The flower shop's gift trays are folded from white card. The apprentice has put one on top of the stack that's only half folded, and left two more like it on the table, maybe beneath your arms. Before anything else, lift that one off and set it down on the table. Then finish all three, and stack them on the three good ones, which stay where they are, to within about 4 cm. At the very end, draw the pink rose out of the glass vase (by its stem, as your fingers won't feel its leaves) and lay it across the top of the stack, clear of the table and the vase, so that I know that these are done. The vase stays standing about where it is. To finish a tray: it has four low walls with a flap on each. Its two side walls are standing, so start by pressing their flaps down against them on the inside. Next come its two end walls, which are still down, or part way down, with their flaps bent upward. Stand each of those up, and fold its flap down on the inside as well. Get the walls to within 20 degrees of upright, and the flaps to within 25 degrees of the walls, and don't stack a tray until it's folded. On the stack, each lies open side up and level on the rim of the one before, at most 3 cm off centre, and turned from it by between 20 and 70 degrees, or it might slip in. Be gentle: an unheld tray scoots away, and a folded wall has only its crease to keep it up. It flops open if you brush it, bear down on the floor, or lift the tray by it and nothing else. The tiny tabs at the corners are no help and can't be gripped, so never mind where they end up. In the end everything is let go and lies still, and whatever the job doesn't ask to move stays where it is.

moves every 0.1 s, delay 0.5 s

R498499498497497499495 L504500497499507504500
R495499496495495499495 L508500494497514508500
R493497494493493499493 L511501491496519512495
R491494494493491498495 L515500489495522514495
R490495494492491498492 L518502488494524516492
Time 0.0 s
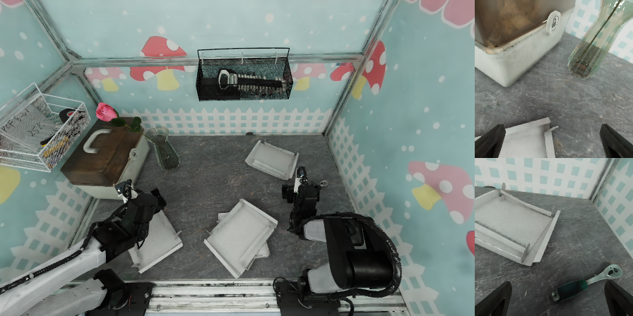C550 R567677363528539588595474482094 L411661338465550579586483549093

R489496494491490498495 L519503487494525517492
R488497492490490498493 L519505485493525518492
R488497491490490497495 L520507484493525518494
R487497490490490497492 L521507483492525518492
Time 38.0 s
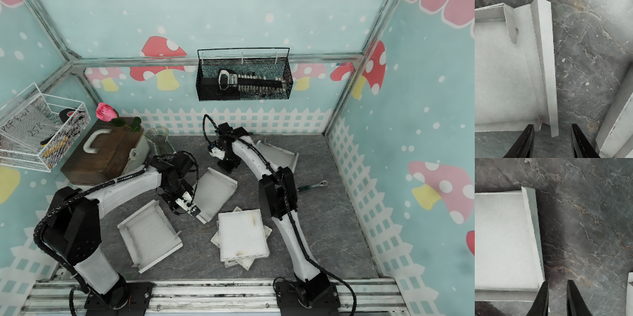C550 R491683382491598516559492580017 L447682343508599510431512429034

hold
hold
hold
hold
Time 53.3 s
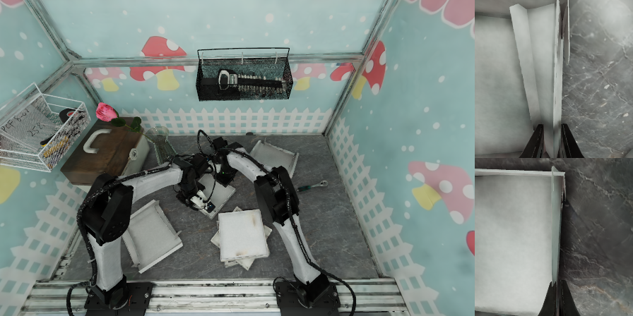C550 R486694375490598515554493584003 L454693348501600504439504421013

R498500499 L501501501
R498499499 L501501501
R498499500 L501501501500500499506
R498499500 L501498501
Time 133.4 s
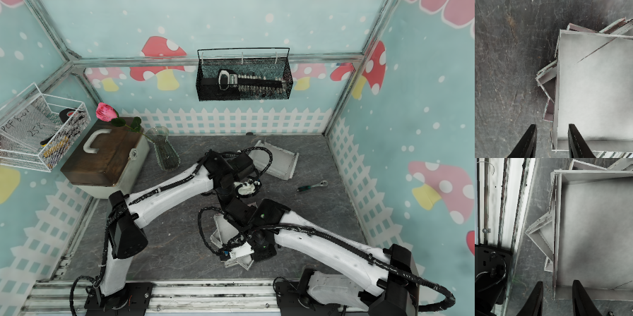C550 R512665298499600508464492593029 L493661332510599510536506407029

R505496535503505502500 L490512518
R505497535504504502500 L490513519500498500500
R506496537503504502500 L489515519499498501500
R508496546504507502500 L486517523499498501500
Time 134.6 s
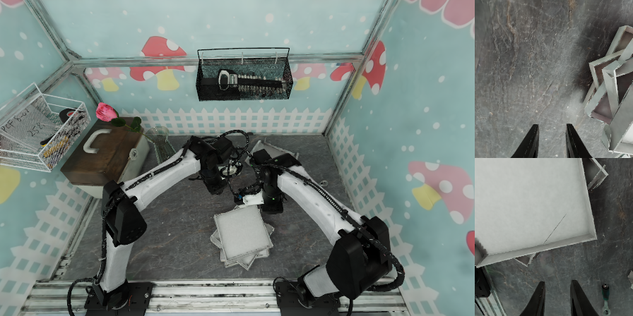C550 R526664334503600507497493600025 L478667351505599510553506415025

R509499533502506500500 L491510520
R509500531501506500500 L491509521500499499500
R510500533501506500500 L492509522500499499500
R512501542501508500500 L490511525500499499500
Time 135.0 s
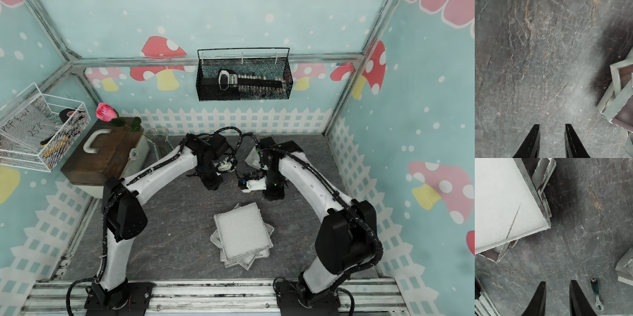C550 R529664344503600508503492600021 L474670356504599510555506417020

R512502532501507500500 L490510519
R511505530500507500500 L489510519499499499500
R511507531500508500500 L490509520500499498500
R511509540501510500500 L488510523500499498500
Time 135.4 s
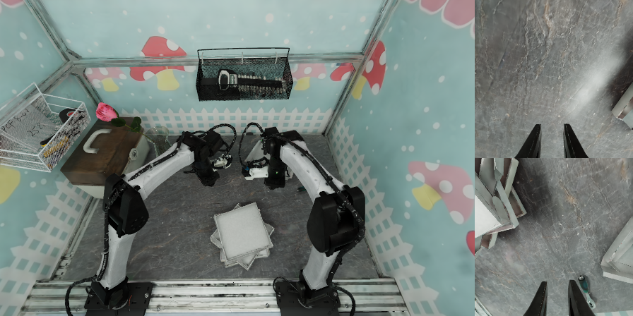C550 R532664355503600509510491599021 L470672362504599511559507419020

R510509530500509500500 L490510518
R511515526500510500500 L491510520500499498500
R509518523500510501500 L492510519500499498500
R509521526500511501500 L492510521500499498500
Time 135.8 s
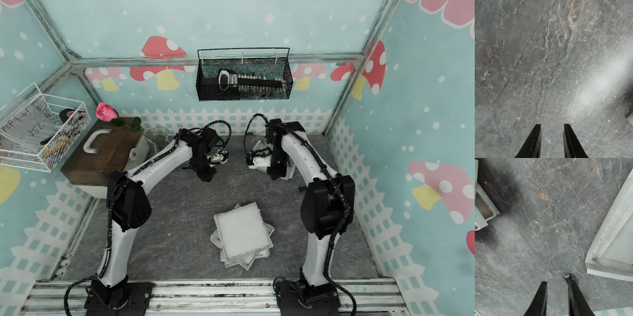C550 R536666367503600509517490598021 L466675369503599511562507422020

R507519524501510501500 L492509518499499498500
R506516522502510500500 L493509514499499499500
R504513518502509500500 L494508509498499499500
R503511518503509501500 L496508506
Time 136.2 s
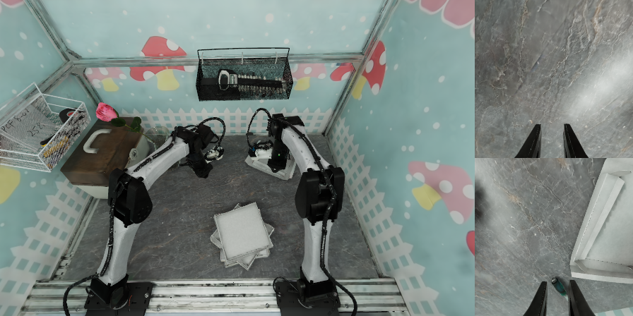C550 R539670376504600509525490596021 L462677375503599512565507424020

R504512516503508500500 L496508506498499499500
R504511514503507500500 L496508505
R503509513503506500500 L496507504
R503509513503506500500 L496507505498500499500
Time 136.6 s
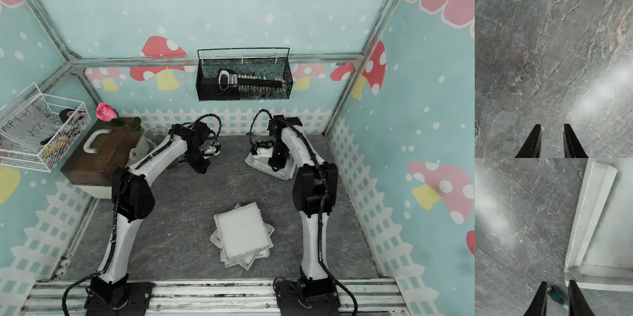C550 R542676381504600507533492594021 L459678380504599514568508427020

R504509514503506500500 L496507505498499499500
R504508514503506500500 L496507504
R503506512503505500500 L497507502
R502503510502504500500 L499506501
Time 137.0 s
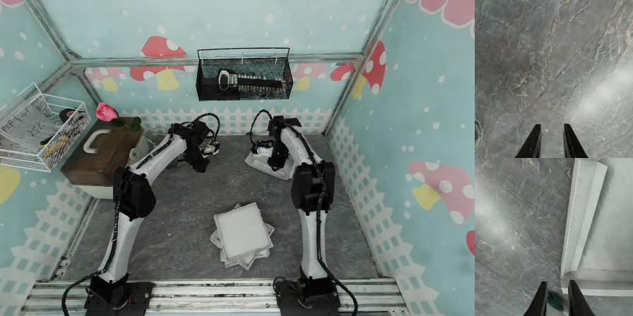C550 R542679383505600507537492592021 L458679382503599514569508428020

R502502508502503500500 L499506499
R502502507502503500500 L500506499
R502503504 L500506499
R502503504 L500506499
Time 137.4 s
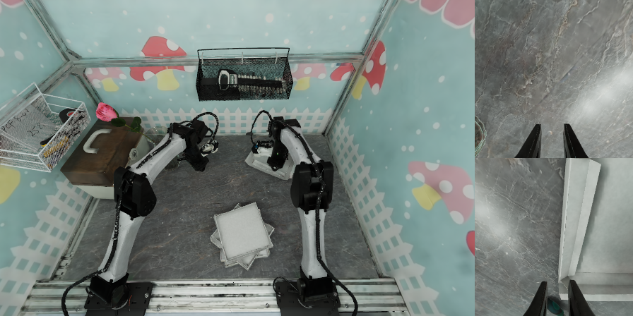C550 R543681385505600507540491591021 L457679384503599515570508429020

R502503504 L500506499
R502503503 L499504499
R501502502
hold
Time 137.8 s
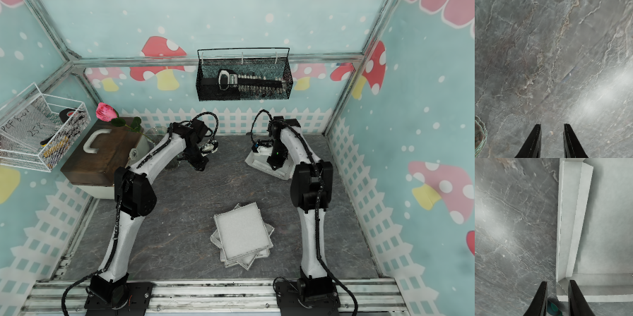C550 R543681386505600509542490590021 L457679384504599514570508429020

hold
hold
hold
R504502497497500500500
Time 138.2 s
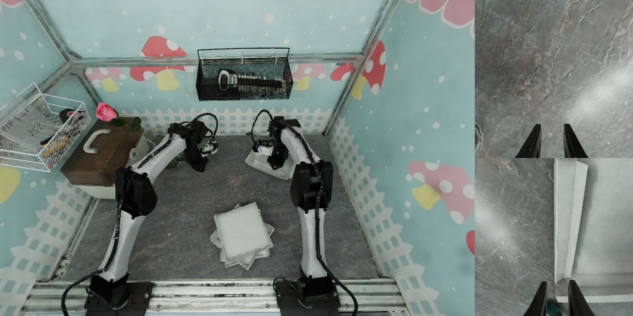C550 R544682387505599509543490590021 L456681384504599513570506429020

R508504494494500499500
R507509494494500499500
R505511493496499499500
R502508493497499500500
R501509495
R500505499
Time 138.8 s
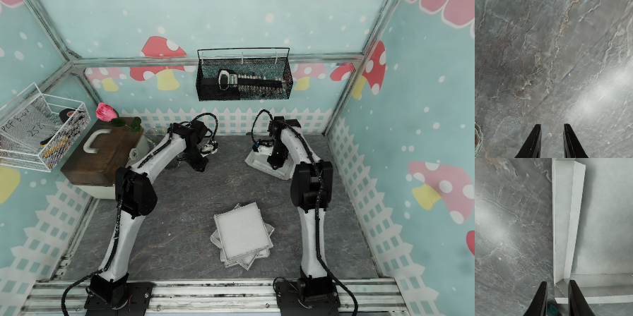C550 R544683387505600508544491589021 L456681384504599513570506429020

R500507499
R500508498
R500507498
R499506499
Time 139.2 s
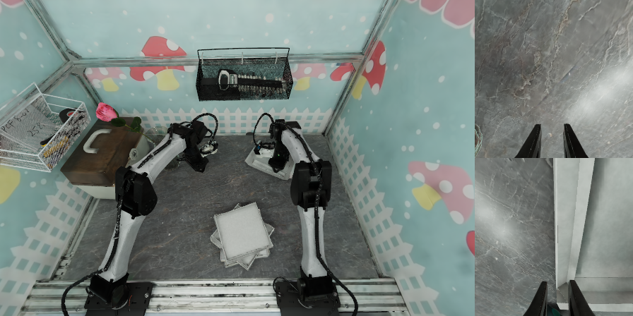C550 R546686385506600504545494589021 L456681384504599512570506429020

R499504499
R499502499
R499501498
R500501497
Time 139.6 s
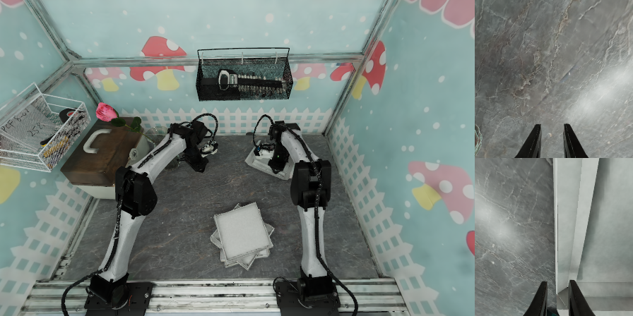C550 R546689385506600504545494589021 L456681384504599512570506429020

R500501497
R500500497
R499498498
R499498498
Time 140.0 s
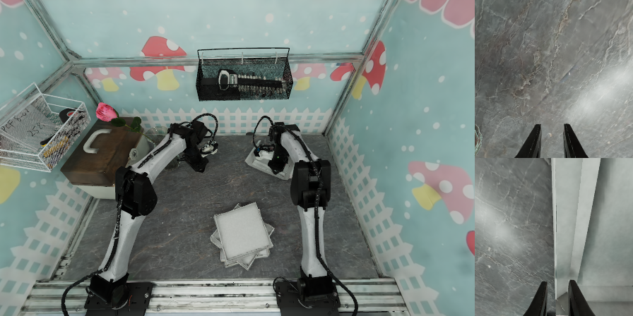C550 R546690386506600505545493589021 L456681384504599512570506429020

R499498498
R499497499
R499496500
R499496501
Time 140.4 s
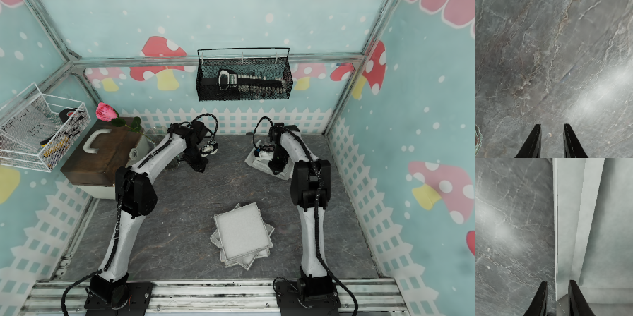C550 R546691385506600504544494589021 L456681384504599512570506429020

R499496501
R499496501
R500496501
R500496501
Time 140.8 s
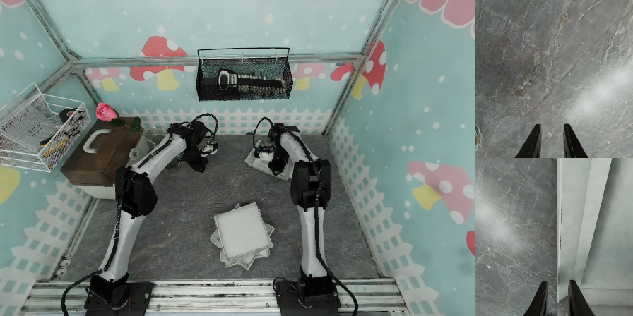C550 R546691385505600503544495590021 L456681384504599512570506429020

R500496501
R500496501
R500496501
R500496501
R500497501
R500497501
R500497501
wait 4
R500505500
R500510500
R500513500
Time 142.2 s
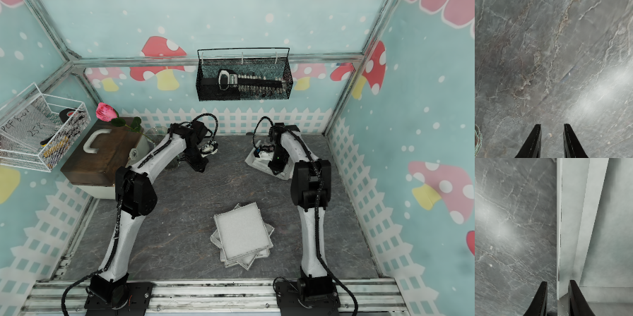C550 R546690385505600504544494590021 L456681384504599512570506429020

R500516499
R500516498
R500516499
R500514499
R500511500
R500510499
R500509498
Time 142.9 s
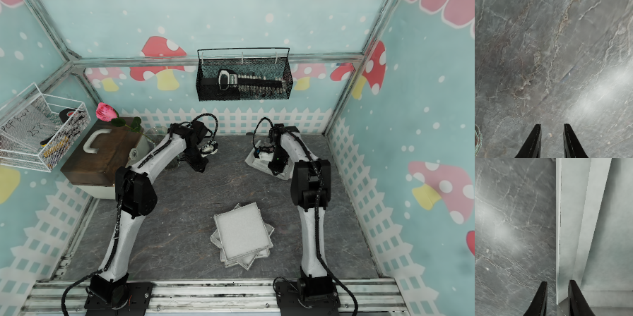C550 R546692385505600504544494590021 L456681384504599512570506429020

R501509499499500500495
R502508500499500500495
R502507500498500500492
R501507499498500500493
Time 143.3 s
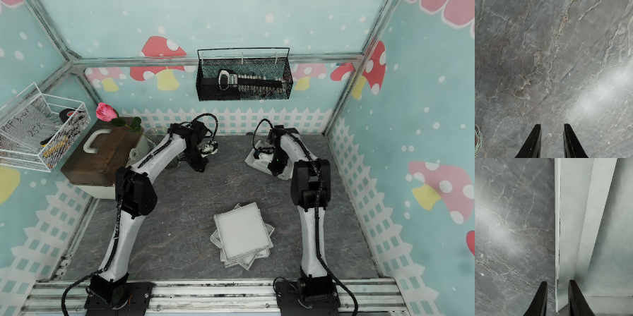C550 R546694386505600505544493590021 L456681384504599512570506429020

R501507499498500500494
R501508499498500499495
R501508499498500499495
R501508499498500499495
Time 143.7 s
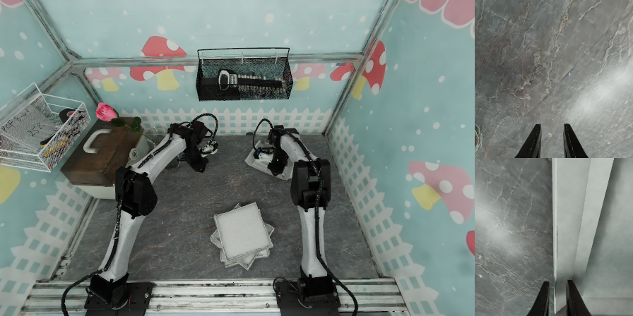C550 R546694386505600506544493590014 L456681384504599512570506429020

R501508499
R501508499
R501508498
R501508498
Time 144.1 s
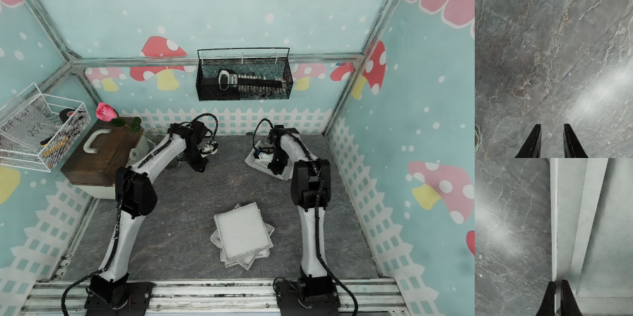C550 R545693386505600506544493590001 L456681384504599512570506429020

R502508498
R501505498
R501502498
R494501492499494499500
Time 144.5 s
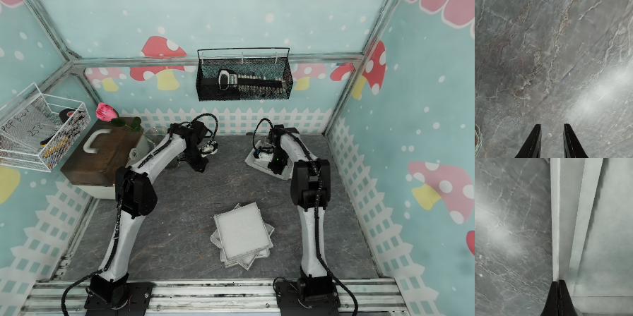C550 R545693386505600506544493590000 L456681384504599512570506429020

R488500486499489499500
R481501480499484500500
R474501474498480500500
R466501470497476501500
R461499472499473501500
R461487480503472503500
